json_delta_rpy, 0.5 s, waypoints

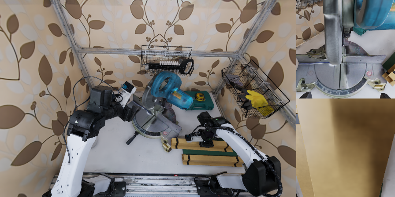R 213 -254 121, -2 -2 -100, 100 -7 -2, 30. L 272 152 439, 63 -58 -52, -67 -74 1, 72. Camera -92 96 909, 65 -2 -76, -1 -100 2

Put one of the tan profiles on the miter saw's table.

{"right": {"position": {"x": -19.7, "y": 132.7, "z": 7.8}, "rotation": {"roll": 0.5, "pitch": -1.1, "yaw": -19.0}, "grip": 0.10}, "left": {"position": {"x": -0.1, "y": 0.1, "z": 0.0}}}
